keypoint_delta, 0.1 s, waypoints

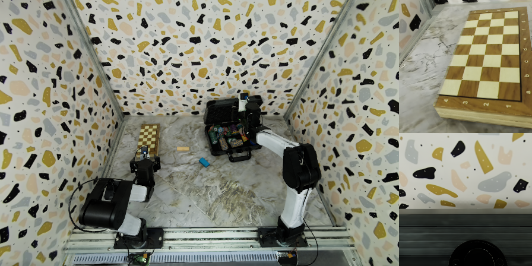R 211 622 720, -20 21 96, 98 1 20, 45. L -273 777 485, -33 32 89, 94 15 30, 98. Camera 877, 1 76 65, 100 -2 0

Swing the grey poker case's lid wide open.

R499498528497508498506506500 L500500500
